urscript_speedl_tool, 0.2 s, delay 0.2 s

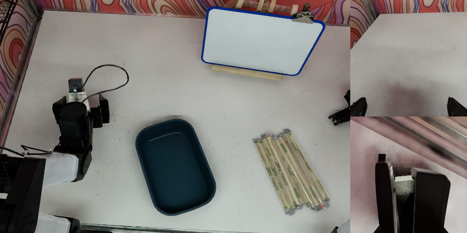R 556 823 398, 23 97 10, 40 0 -92, 48. L -247 764 402, -18 42 89, 98 11 15, 91. Camera 838, 1 91 42, 100 -1 0

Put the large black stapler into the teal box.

speedl(in_tool([0.016, 0.001, -0.127, 0.01, 0.01, 0.00]), a=5) # right
rq_move(144) # right
speedl(in_tool([0.000, 0.000, 0.000, 0.00, 0.00, 0.00]), a=5) # left
rq_move(0) # left
